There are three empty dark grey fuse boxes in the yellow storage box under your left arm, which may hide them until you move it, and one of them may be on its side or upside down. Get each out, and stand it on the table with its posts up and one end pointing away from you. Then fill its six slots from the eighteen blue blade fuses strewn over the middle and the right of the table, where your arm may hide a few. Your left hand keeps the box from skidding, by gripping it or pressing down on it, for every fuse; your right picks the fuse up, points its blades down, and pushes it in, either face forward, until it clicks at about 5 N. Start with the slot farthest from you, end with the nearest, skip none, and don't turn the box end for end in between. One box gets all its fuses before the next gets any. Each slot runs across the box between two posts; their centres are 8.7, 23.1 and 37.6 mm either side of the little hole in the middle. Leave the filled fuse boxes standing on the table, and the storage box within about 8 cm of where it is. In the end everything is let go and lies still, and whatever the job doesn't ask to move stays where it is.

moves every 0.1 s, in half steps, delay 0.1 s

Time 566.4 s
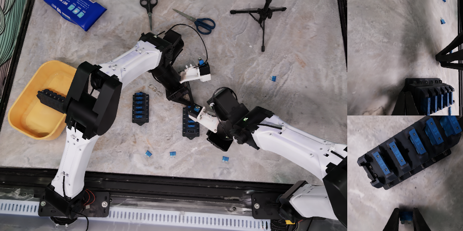C572 R527708306472595517555501584017 L511708330557569455507441419000

R502448496504562500490 L478540504506502516500
R502452498504564500504 L478540504506502516500
R506460497504566498500 L478540504506502516500
R508464497504568498500 L478540504506502516500
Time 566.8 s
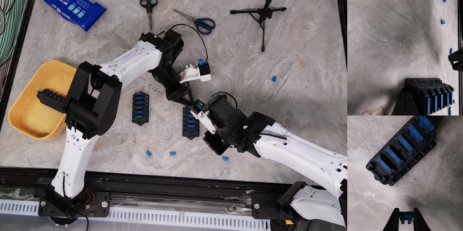C572 R526704303478595523573501568017 L511708330557569455507441419000

R508468495504568500490 L478540504506502516500
R508472495506568499490 L478540504506502516500
R508478495508568501504 L478540504506502516500
R506482497508570501500 L478540504506502516500
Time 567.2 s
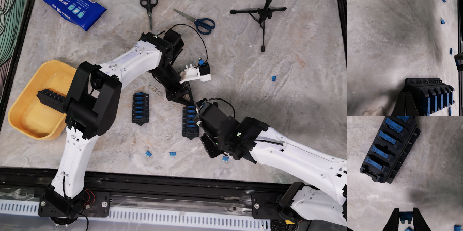C572 R526702300487596526589500545017 L511708330557569455507441419000

R508490499508570499490 L478540504506502516500
R506498501508570499490 L478540504506502516500
R508510503508568497504 L478540504506502516500
R508516503510568497500 L478540504506502516500
